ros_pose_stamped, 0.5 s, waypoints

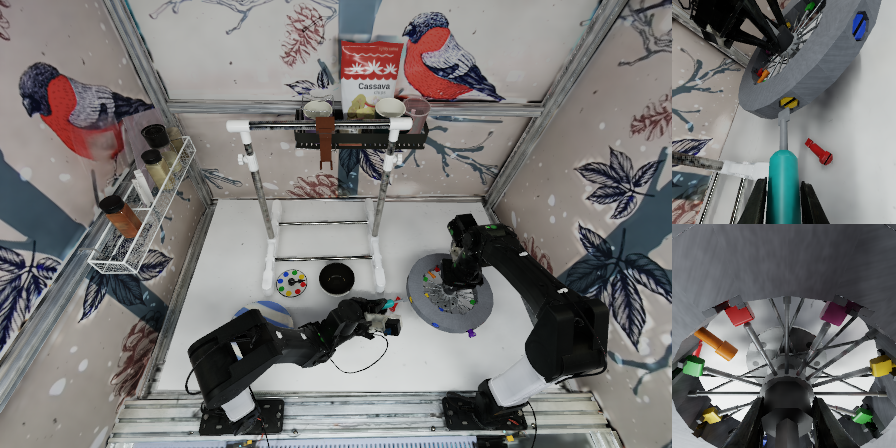R 298 -260 131, 2 1 -100, -15 -99 -1, 32. L 246 -59 116, 54 -77 -34, -68 -16 -72, 21. Camera -93 87 894, 63 -2 -77, -1 -100 1
right_pose: {position: {x: 0.2976, y: -0.2603, z: 0.1309}, orientation: {x: -0.997, y: 0.078, z: -0.008, w: 0.004}}
right_gripper: {position: 0.0321}
left_pose: {position: {x: 0.2458, y: -0.0587, z: 0.1160}, orientation: {x: 0.502, y: -0.646, z: 0.575, w: 0.027}}
left_gripper: {position: 0.0208}

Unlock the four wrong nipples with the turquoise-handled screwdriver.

right_pose: {position: {x: 0.2967, y: -0.2545, z: 0.1309}, orientation: {x: -0.996, y: 0.086, z: -0.008, w: 0.004}}
right_gripper: {position: 0.0000}
left_pose: {position: {x: 0.2460, y: -0.0589, z: 0.1120}, orientation: {x: 0.505, y: -0.647, z: 0.571, w: 0.026}}
left_gripper: {position: 0.0000}
